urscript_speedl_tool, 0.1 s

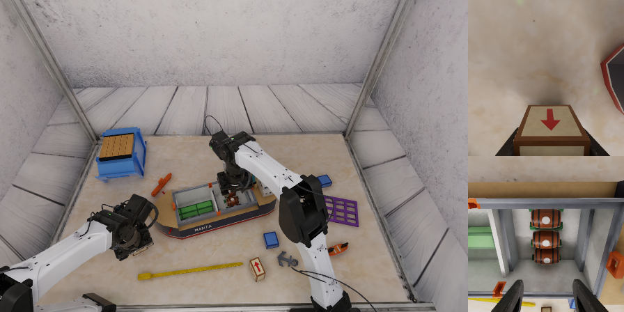R -3 751 502, -3 100 6, 96 1 28, 53. L -309 808 341, -14 96 24, 87 0 50, 50. Camera 865, 0 75 66, 100 1 0

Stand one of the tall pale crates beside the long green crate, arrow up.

speedl(in_tool([0.000, 0.000, 0.000, -0.01, 0.03, 0.00]), a=5) # right
rq_move(107) # right
speedl(in_tool([0.000, 0.000, 0.000, 0.03, -0.02, 0.00]), a=5) # left
rq_move(145) # left
